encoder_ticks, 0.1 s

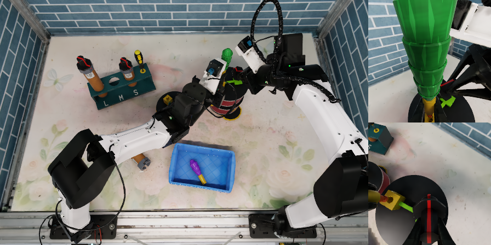R joints 7 98 81 -36 -21 -27, 435 -189 179, 51 43 -74, 65 -76 0, 20. L joints -48 116 76 32 -13 -1, 420 -120 206, 80 -58 -14, -59 -81 -1, 14. Camera 10 -12 845, 37 1 -93, 0 -100 -1
2130,3159,2969,1637,1808,1745,20,1496,3371,2909,2417,1904,2033,14

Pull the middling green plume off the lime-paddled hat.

2132,3161,2965,1628,1817,1748,8,1494,3375,2930,2401,1896,2032,12
